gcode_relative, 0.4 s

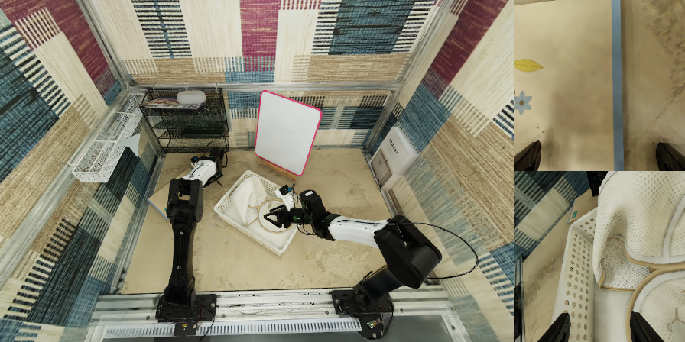R 288 4 114, 31 86 -40, 68 -50 -54, 52. L 525 309 19, 29 45 -84, 73 -67 -10, 92. Camera -111 59 880, 63 -1 -78, -3 -100 -1

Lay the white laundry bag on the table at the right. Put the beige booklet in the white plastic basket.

T1 G91 G1 X0.0 Y0.3 Z0.7 A-0.1 B0.0 C0.1 S52.2
T2 G91 G1 X1.0 Y-1.9 Z0.8 A0.1 B-0.1 C-0.1 S92.4
